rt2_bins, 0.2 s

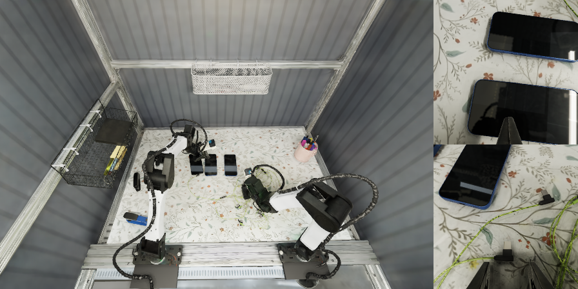R 314 -108 18, 72 18 -67, 26 -96 2, 39. L 476 104 54, 9 -62 -78, -99 -14 1, 0. Camera -117 54 894, 63 0 -77, -1 -100 -1

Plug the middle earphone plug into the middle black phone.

0 129 127 125 127 128 126 147 128 128 128 128 128 128 255
